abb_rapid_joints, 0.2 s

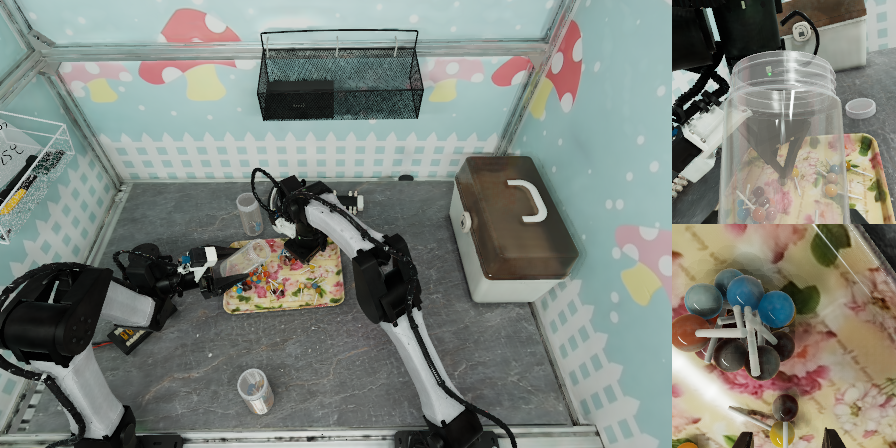R joints 34 143 130 -70 -1 -19, 431 -23 49, 11 8 -99, 77 -63 3, 29. L joints -6 107 33 69 66 21, 348 118 141, 32 -95 -5, -92 -30 -27, 55. Camera -123 -80 864, 63 -2 -78, -2 -100 1
T_ROB_R: MoveAbsJ [33.6,142.9,130.2,-69.6,-0.7,-18.5], vmax, fine, tool0;
T_ROB_R: g_MoveTo 29.3;
T_ROB_L: MoveAbsJ [-5.7,107.1,32.8,68.5,66.0,21.1], vmax, fine, tool0;
T_ROB_L: g_MoveTo 55.0;

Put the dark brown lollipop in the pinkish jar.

T_ROB_R: MoveAbsJ [33.6,143.0,129.5,-68.7,-0.3,-18.3], vmax, fine, tool0;
T_ROB_R: g_MoveTo 28.2;
T_ROB_L: MoveAbsJ [-5.8,107.1,32.8,68.5,66.0,21.1], vmax, fine, tool0;
T_ROB_L: g_MoveTo 14.7;
